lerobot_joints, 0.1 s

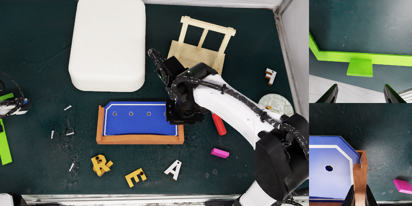R joints 33 103 75 -66 -1 34, 257 -134 83, -6 -2 -100, -2 -100 3, 15. L joints 15 93 58 -52 -16 84, 261 425 70, -1 28 -96, -93 -35 -9, 71. Camera -5 5 860, 38 -7 -92, -3 -100 7
{"right_j1.pos": 33.3, "right_j2.pos": 103.1, "right_j3.pos": 75.2, "right_j4.pos": -66.0, "right_j5.pos": -1.1, "right_j6.pos": 34.4, "right_grip.pos": 16, "left_j1.pos": 15.2, "left_j2.pos": 92.9, "left_j3.pos": 58.5, "left_j4.pos": -52.3, "left_j5.pos": -15.6, "left_j6.pos": 84.4, "left_grip.pos": 76}

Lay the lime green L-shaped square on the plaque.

{"right_j1.pos": 33.9, "right_j2.pos": 104.6, "right_j3.pos": 75.4, "right_j4.pos": -60.7, "right_j5.pos": -0.8, "right_j6.pos": 34.1, "right_grip.pos": 0, "left_j1.pos": 15.1, "left_j2.pos": 92.5, "left_j3.pos": 58.3, "left_j4.pos": -51.8, "left_j5.pos": -15.6, "left_j6.pos": 84.6, "left_grip.pos": 77}
